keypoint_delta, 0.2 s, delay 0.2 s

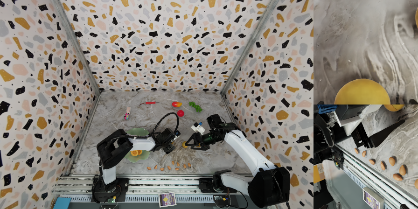R 198 710 303, -76 64 -7, 64 77 3, 65. L 96 853 384, 42 82 38, 52 13 -84, 77. Camera 876, 1 76 65, 100 -1 0

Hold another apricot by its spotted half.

R500500500497496500503503500 L498501503502500494499500502
